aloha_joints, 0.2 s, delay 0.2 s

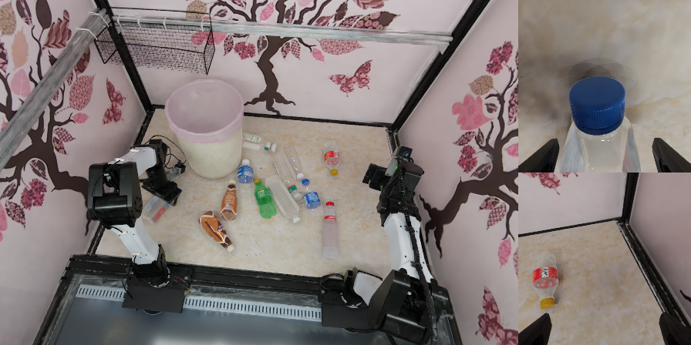R joints -15 64 41 -7 -1 0, 349 -397 208, 84 -22 -49, -25 -97 0, 89. L joints 9 102 62 -56 -3 35, 270 359 35, -12 5 -99, -44 -90 0, 80. Camera -156 -14 935, 54 3 -84, 9 -100 2
[0.156, 1.781, 1.083, -0.982, -0.061, 0.615, 0.89, -0.266, 1.109, 0.718, -0.131, -0.010, 0.001, 1.00]

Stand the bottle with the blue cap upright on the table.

[0.140, 1.826, 1.114, -1.064, -0.112, 0.576, 0.44, -0.266, 1.109, 0.718, -0.131, -0.010, 0.001, 1.00]
